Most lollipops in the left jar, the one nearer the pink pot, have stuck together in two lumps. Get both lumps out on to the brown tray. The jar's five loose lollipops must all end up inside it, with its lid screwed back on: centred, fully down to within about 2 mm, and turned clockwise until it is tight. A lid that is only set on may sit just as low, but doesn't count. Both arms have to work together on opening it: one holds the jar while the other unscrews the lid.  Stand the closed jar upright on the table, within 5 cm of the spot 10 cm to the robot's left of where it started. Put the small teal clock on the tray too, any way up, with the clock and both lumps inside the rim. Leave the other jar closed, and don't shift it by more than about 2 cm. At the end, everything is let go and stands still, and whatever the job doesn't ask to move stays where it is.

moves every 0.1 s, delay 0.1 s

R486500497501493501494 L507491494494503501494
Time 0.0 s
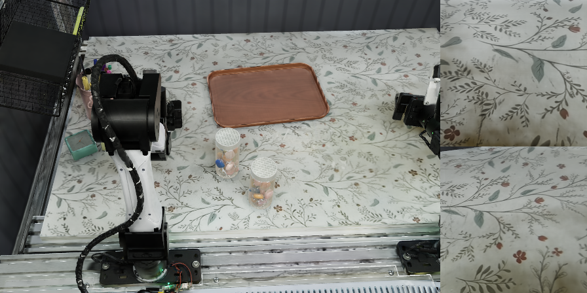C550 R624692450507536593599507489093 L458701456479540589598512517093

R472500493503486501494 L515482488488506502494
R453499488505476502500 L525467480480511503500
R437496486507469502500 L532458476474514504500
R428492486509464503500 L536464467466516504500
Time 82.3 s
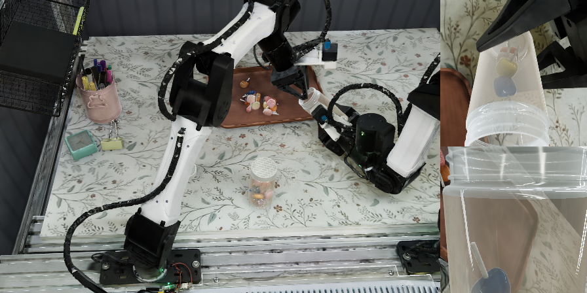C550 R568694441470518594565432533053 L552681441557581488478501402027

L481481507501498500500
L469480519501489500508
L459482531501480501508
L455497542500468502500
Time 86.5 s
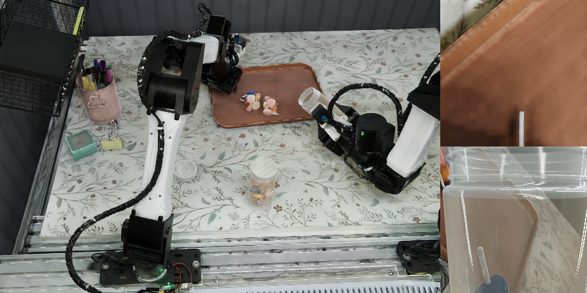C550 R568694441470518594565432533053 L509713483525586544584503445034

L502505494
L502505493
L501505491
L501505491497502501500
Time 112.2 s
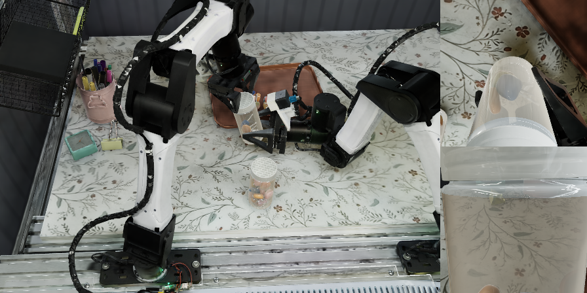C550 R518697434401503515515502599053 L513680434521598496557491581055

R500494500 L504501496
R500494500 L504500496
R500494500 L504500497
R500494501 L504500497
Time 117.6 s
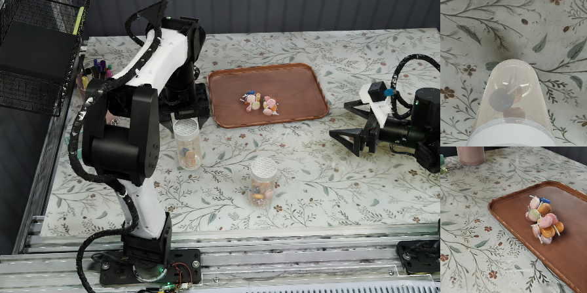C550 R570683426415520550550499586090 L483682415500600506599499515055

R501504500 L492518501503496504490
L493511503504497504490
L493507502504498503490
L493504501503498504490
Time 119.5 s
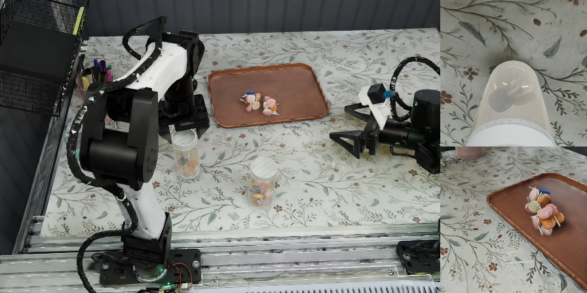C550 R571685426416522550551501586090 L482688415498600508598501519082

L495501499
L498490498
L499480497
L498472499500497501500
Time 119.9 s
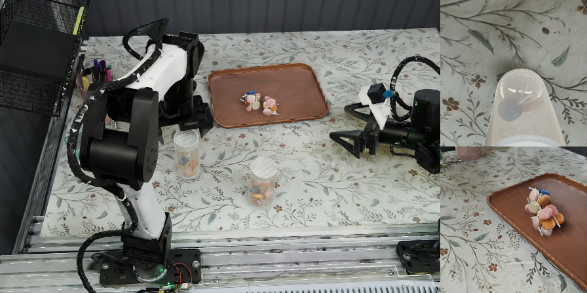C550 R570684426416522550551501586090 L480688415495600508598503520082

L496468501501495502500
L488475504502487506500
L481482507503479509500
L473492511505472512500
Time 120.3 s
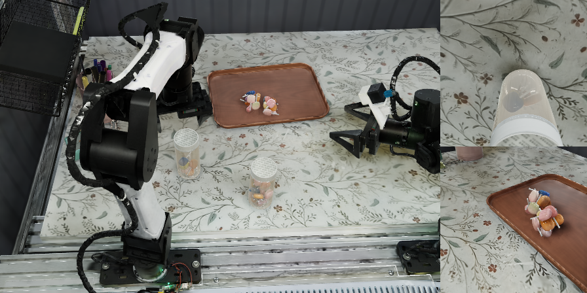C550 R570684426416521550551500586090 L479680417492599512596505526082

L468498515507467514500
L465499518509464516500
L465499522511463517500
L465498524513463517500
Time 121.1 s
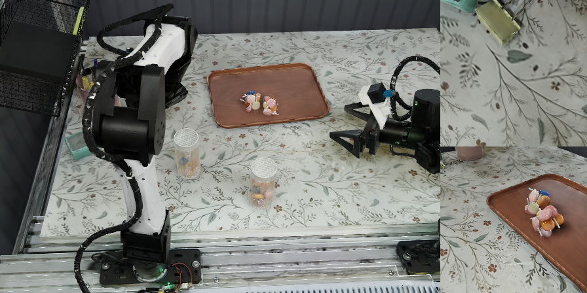C550 R570684426416521550551500586090 L458683428455589507555522581082

L457503518514463519500
L450511513514463519500
L445517510514463519500
L443521507513465519500
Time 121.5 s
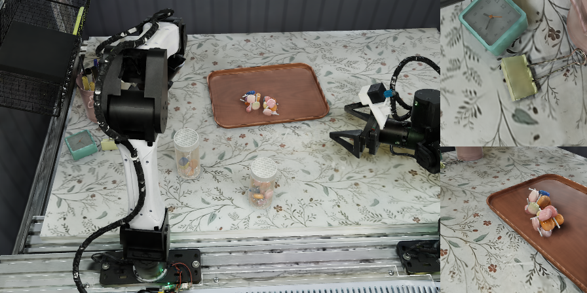C550 R570684426416521550551500586090 L445688433440580496518519597082

L445523507513467519500
L458516507511474516500
L469508507510481513500
L483498506507489509500
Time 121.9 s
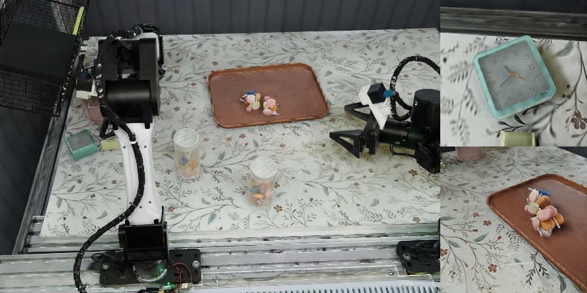C550 R570684426416521550551500586090 L428697433432570481484511598082

L491494504505494506500
L496494502502498504500
L497495501
L498495500
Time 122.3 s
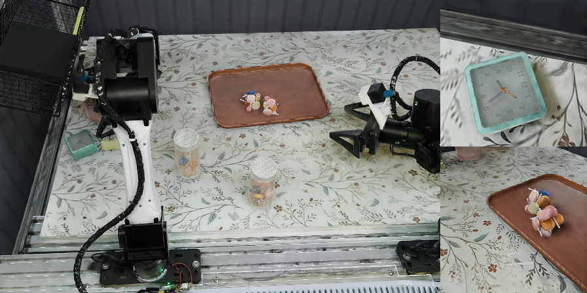C550 R570684426416521550551500586090 L425697435429568481477503597082

L498495499
L499496499
L499497499
L500499498
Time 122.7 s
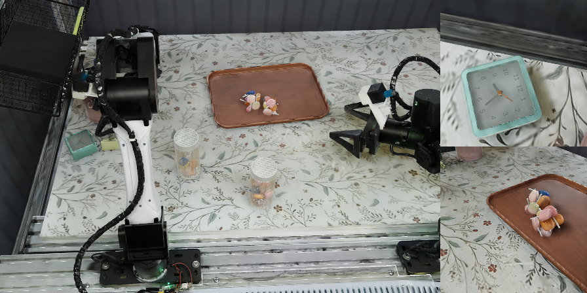C550 R570684426416521550551500586090 L425696435428567481476502597082

L500500498
L501501498
hold
hold
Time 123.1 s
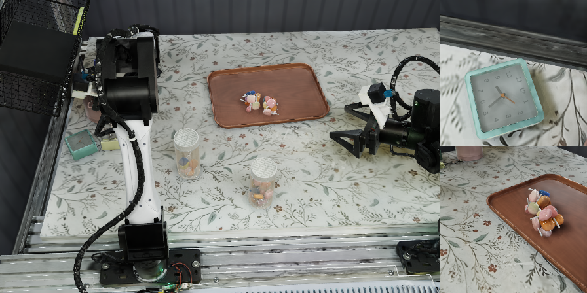C550 R570684426416521550551500586090 L425696434428567480476504597082

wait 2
L498505497500501499500
L496510495
L492518491499502498500
L489521489500503498500
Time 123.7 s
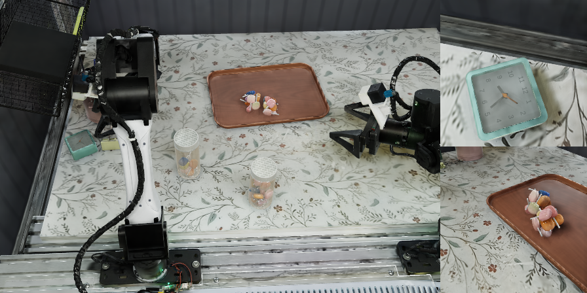C550 R570684426416521550551500586090 L424698433428567479477505597082

L486520492501503498500
L485516497503503498500
L486510503505503499500
L487509504505503499500
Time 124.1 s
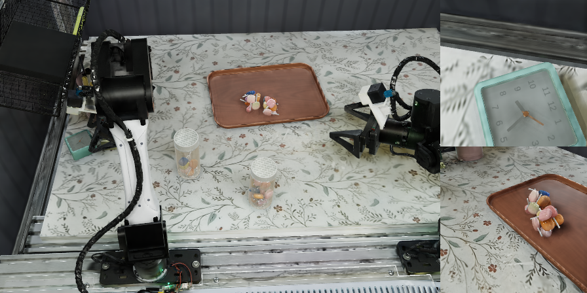C550 R570684426416521550551500586090 L420705429429567477477509597082

L490506504505503499500
L491505503504502499500
L492504502504502499500
L493504502503501499500
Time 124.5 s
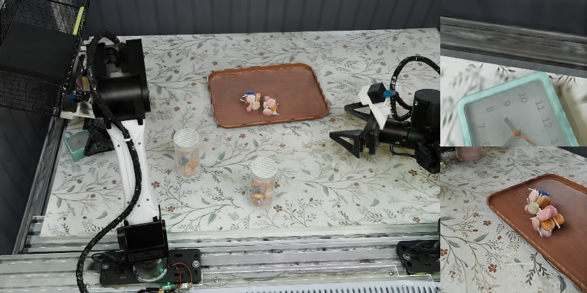C550 R570684426416521550551500586090 L417708429429567479479508597082

L494505500
L494505500
L494506500
L496506499
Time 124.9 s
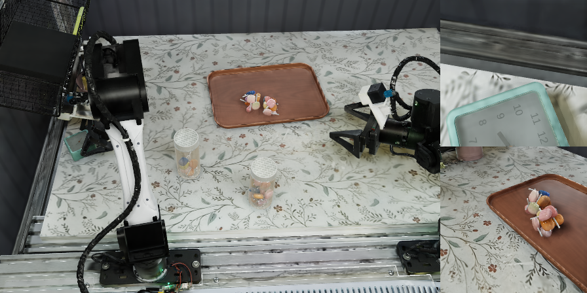C550 R570684426416521550551500586090 L415709430429568480479507597082

L498505500
L500504499
L500504499
L500504499
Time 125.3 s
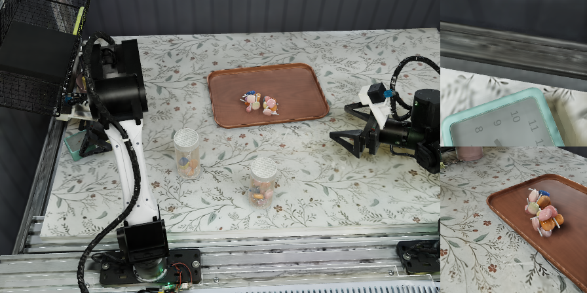C550 R570684426416521550551500586090 L414709430429568480479506598082

L500504499
L500503499
hold
hold
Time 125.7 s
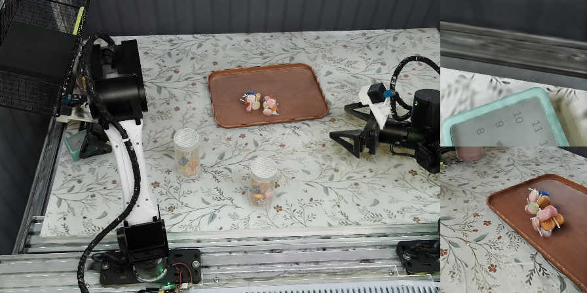C550 R570684426416521550551500586090 L414710429429568481479506598082

hold
hold
hold
hold
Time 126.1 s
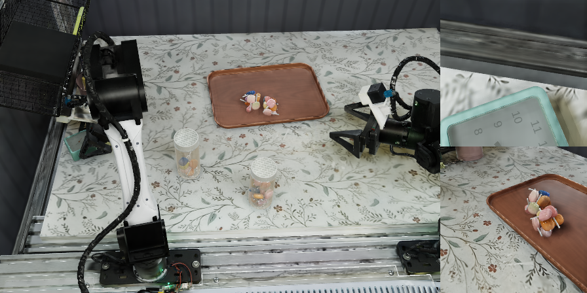C550 R570684426416521550551500586090 L414711429429568481480506598082

hold
L501498500
L500498500
L500498500
L500498500
L500498500
L500498500
L500498500
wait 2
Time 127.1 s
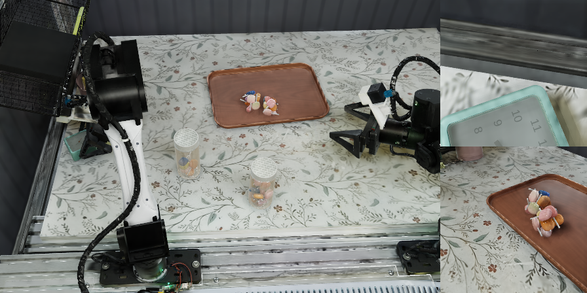C550 R570684426416521550551500586090 L414710430430569481480506598082

hold
hold
L500500499500500501460
L500500499500500501460
L500500499500500500460
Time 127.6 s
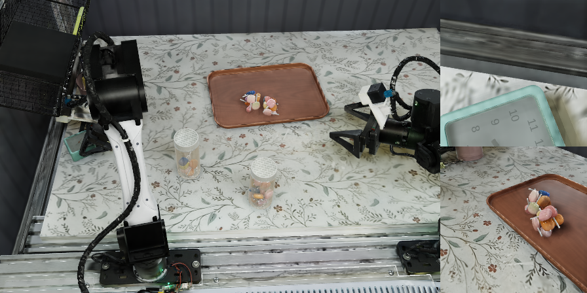C550 R570684426416521550551500586090 L414710429430569481480506598067

L500500500500500500460
L500493500500500500460
L500486500
L502480499
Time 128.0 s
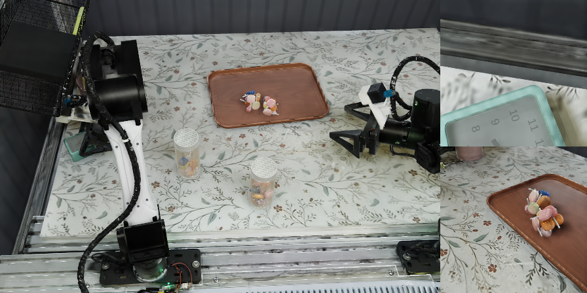C550 R570684426416521550551500586090 L414710429430569481480506598067

L503477501
L509473503501501501490
L516471505501502501490
L532470506501506501490
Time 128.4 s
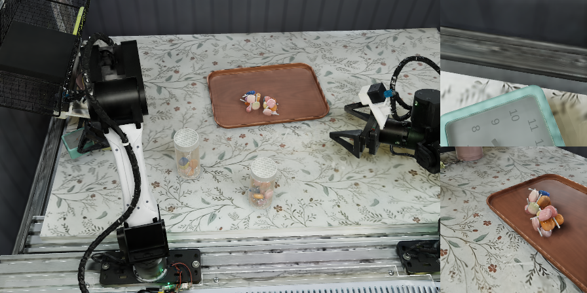C550 R570684426416521550551500586090 L415704427430568480479507598067

L546469508501509501490
L555470513501515501490
L557472516501519501490
L555474522501526500490
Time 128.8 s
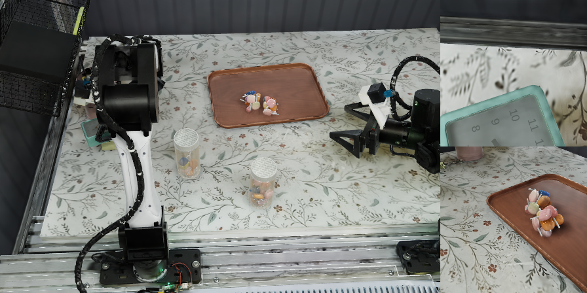C550 R570684426416521550551500586090 L430696431428568490492506600067

L552476527501532500490
L550478532500538501490
L549482535499541501490
L546487537499543501490
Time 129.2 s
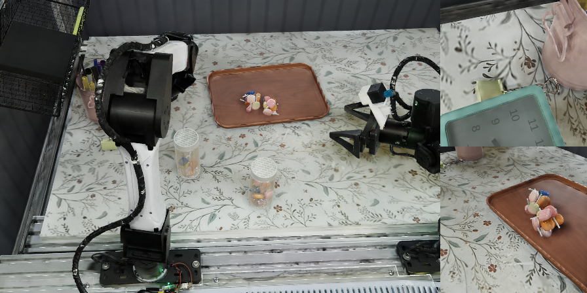C550 R570684426416521550551500586090 L447689438429569515525504597067

L543491539500545501490
L539494541501546501490
L538495544502547500490
L538495547503548500490
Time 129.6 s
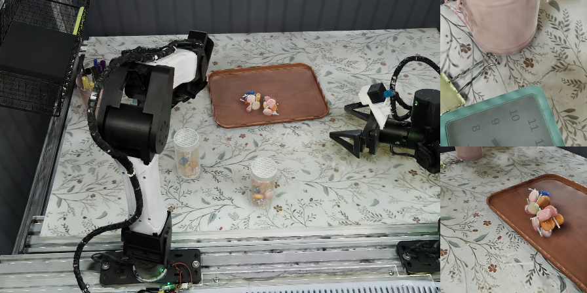C550 R570684426416521550551500586090 L459688445441570540562508578067

L540493548504549499490
L541491548506550499490
L540489548507550498490
L540488547508550498490
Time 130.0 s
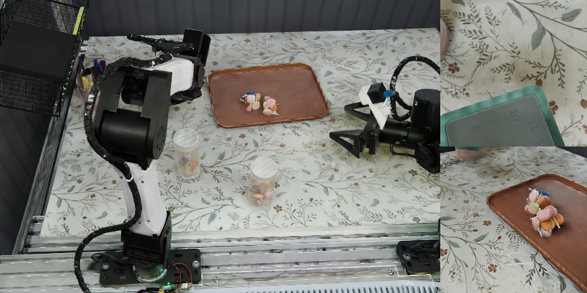C550 R570684426416521550551500586090 L469690454465573559590509543067

L542487546508551498490
L544489546508551498490
L545490547507551497490
L545488548508552497490
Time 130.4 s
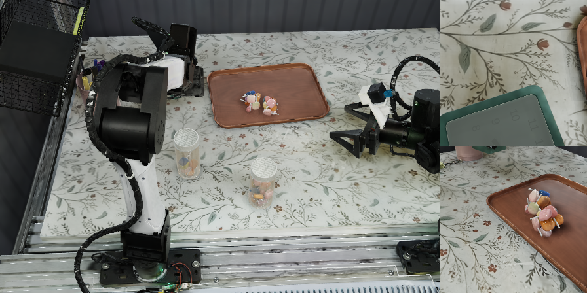C550 R570684426416521550551500586090 L478690462495575566600506501067

L546485546509552496490
L545487541509552496490
L545490537507552496490
L545497531506551496490
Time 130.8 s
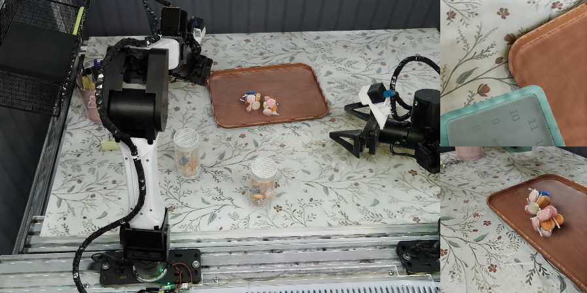C550 R570684426416521550551500586090 L488689474527573563590503457067

L544502526505549496490
L545512518504544496490
L544520512503540495490
L541527507502533495490
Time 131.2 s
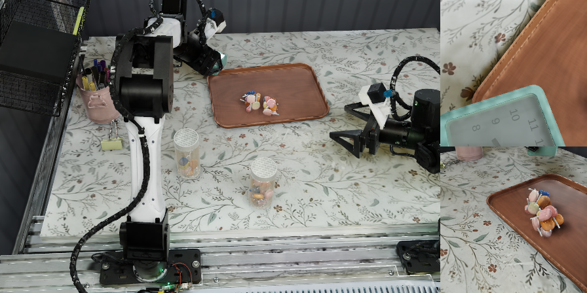C550 R570684426416521550551500586090 L498691483551572547565503424067

L538529505502528495490
L532528503503521495490
L527526503504516494490
L519522504505511494490
